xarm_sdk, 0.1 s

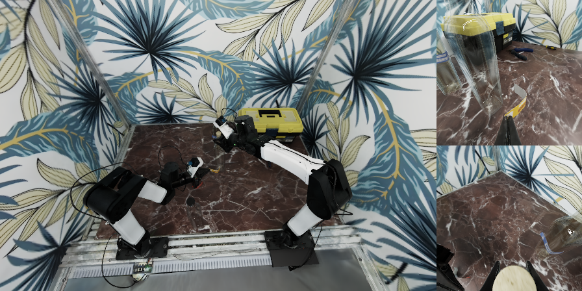R 390 -23 231, 54 67 -51, 77 -63 -1, 27. L 294 32 116, 43 -88 -21, -90 -44 1, 0. Camera -118 2 813, 63 -3 -78, -5 -100 0
right.set_servo_cartesian([390.2, -22.8, 231.0, -178.3, -59.6, 49.3])
right.set_gripper_position(240)
left.set_servo_cartesian([293.5, 32.3, 115.6, 176.7, -78.1, -60.9])
left.set_gripper_position(2)

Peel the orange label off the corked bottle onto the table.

right.set_servo_cartesian([384.1, -23.9, 265.1, -182.0, -63.0, 53.0])
right.set_gripper_position(0)
left.set_servo_cartesian([297.4, 61.5, 102.7, 179.3, -75.1, -62.1])
left.set_gripper_position(0)
